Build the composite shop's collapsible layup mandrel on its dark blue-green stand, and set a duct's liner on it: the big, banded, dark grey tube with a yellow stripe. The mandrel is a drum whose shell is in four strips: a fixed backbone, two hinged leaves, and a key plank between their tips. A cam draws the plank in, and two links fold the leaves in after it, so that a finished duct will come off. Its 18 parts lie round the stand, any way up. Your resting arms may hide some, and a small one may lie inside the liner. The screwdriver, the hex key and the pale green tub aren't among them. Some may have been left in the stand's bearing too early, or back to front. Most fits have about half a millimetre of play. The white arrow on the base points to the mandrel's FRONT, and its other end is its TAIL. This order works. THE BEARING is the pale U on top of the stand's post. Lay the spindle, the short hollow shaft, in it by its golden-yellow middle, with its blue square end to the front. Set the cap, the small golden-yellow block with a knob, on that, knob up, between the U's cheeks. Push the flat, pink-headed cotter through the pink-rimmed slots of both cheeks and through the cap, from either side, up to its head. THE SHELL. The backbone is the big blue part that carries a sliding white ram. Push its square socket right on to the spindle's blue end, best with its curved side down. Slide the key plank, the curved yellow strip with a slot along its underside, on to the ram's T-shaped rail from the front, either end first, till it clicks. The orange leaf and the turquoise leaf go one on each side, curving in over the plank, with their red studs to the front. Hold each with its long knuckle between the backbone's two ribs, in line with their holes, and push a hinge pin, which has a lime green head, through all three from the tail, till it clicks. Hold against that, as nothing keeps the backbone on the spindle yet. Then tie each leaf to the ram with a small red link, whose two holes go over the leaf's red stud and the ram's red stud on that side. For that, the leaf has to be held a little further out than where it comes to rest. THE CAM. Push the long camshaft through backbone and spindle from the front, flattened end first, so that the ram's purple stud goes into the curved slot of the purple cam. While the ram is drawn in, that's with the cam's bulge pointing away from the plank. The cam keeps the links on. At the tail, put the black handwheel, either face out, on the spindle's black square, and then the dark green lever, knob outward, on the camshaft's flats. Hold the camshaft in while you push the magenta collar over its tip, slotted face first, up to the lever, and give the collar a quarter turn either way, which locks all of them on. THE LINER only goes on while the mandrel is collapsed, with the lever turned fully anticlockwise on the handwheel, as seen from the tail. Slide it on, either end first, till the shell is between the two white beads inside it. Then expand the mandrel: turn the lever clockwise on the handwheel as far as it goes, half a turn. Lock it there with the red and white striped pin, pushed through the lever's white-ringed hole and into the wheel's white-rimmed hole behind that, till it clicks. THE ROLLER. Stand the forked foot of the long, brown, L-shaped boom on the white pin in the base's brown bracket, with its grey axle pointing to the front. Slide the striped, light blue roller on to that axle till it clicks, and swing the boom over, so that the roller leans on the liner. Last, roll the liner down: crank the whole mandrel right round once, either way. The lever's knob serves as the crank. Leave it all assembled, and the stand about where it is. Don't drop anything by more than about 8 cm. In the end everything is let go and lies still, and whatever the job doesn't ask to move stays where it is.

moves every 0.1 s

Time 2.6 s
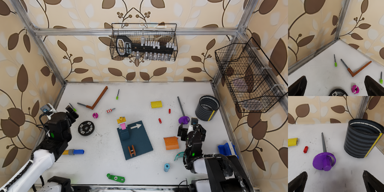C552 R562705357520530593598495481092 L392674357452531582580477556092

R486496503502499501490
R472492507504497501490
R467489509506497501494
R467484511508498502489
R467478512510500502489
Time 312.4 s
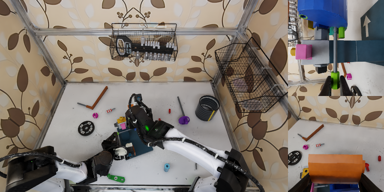C552 R488668353474553581596508526072 L460697340516517597503598482012

R523566480481497475490
R524559480482497477490
R522545481485497481490
R521536481487497484490
R520536481487497484490
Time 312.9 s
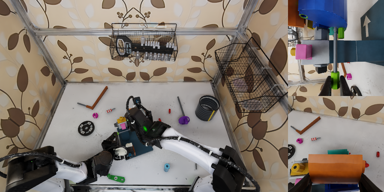C552 R489674353477558578596502526072 L460697340516517597503598482012

R520535481487497484490
R520534481487498484490
R520534481487498485490
R520533481487499485490
R519531482487499486490
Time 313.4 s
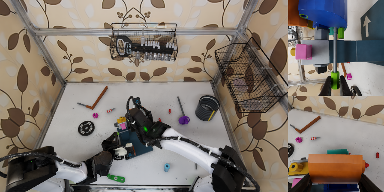C552 R489675354477558578596501528072 L460697340516517597503598482012

R520529482488500486490
R520529482488500486490
R520529482488500486490
R520529483488500486490
R520529483488500486490
R520529483488500486490
R520528483488500486490
R520529483488500486490
R520529483488500486490
R520529483488500486490
R500500500500500500490
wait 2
R501501498
R502500498
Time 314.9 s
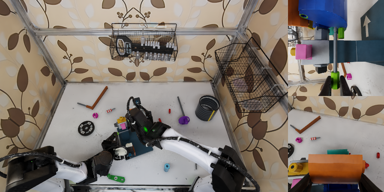C552 R489676354477558578596501528072 L460697340516517597503598482012

R502501498
R502499499
R502497499
R501494500
R501491501
R500489501
R500488502
R499487503
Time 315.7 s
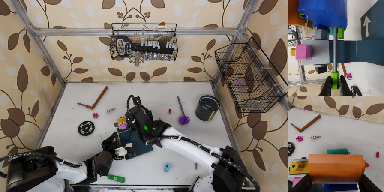C552 R489674353477560576596501528072 L460697340516517597503598482012

R498486504
R497487505
R497488506
R496488506503501502490
R496488506503501502490
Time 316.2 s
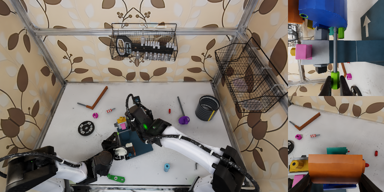C552 R489674353478562575596500529072 L460697340516517597503598482012

R496488506503501502490
R496488506504501502490
R496488506504501503490
R496488506504501503490
R497488506504501503490
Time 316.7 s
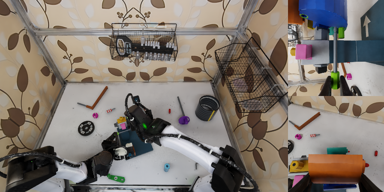C552 R489674353478562575596499529072 L460697340516517597503598482012

R497489505504501503490
R498491504503501503490
R499492503503501502490
R499493503503501502490
R499494502
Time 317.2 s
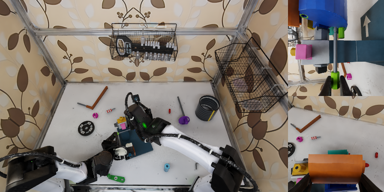C552 R488672354477560576596500528072 L460697340516517597503598482012

R500496502
R501498500
hold
hold
hold
R501503498495498497490
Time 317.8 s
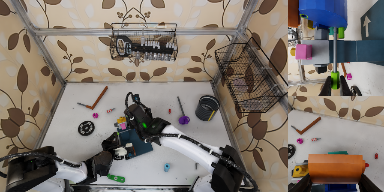C552 R488671354477559577596501528072 L460697340516517597503598482012

R501507497491496494490
R500508498488495493490
R499513499486494492490
R500519498484494491490
R500521497483494490490
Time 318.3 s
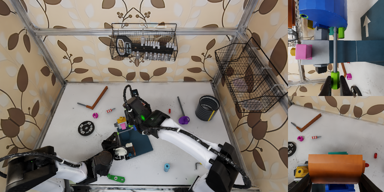C552 R488669356478566571595500530072 L460697340516517597503598482012

R500519496483494490490
R500518496484494491490
R501518495484494491490
R501518494484494491490
R500517495485494492490
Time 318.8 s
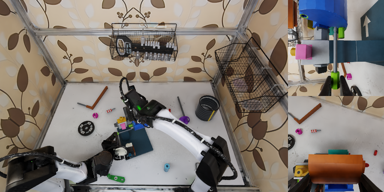C552 R487669358480576562594498534072 L460697340516517597503598482012

R500517496485494492490
R501517496487495493490
R500517497489496494490
R501520495491497495490
R501520495492497496490
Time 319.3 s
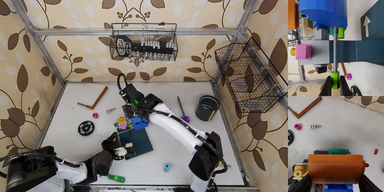C552 R486670360481581556593497537072 L460697340516517597503598482012

R502519494493498497490
R502517495493498497490
R502517495494498497490
R502517494494498497490
R501517494494498496490
R502517494494498496490
R502516495494498497490
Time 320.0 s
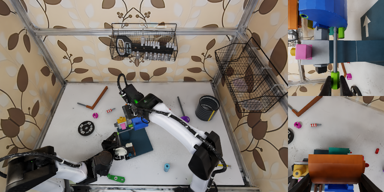C552 R486672359481582554593497538072 L460697340516517597503598482012

R502513496495499497490
R502509497497499498490
R501505498
R501502499
hold
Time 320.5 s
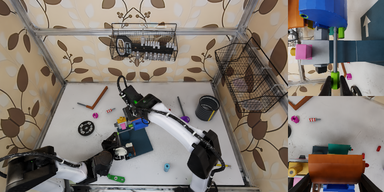C552 R486675358482585550592496539072 L460697340516517597503598482012

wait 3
R500499499
R500499497501501501490
R501500496
R501498496
R500494497503501503490
R502492495503501503490
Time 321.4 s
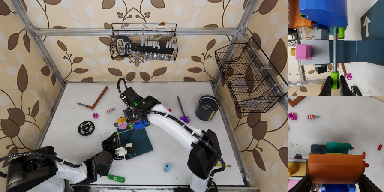C552 R487678358483585549592495539072 L460697340516517597503598482012

R503492493502501502490
R503492492
R503494491
R504496490
R504497489
